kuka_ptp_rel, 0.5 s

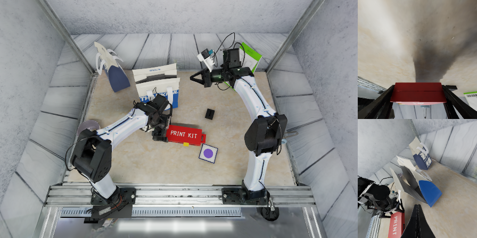R joints 12 125 117 -39 -61 -12, 494 -64 249, 17 92 -35, 81 -33 -48, 0. L joints -32 108 78 -51 20 -115, 291 58 72, -5 -36 -93, 99 -15 0, 82. Camera 0 0 850, 43 0 -90, 0 -100 0

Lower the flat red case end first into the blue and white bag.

L: PTP_REL {A1 -2.58, A2 -18.85, A3 2.63, A4 -11.87, A5 -16.31, A6 5.59}
L: GRIP(41.0)
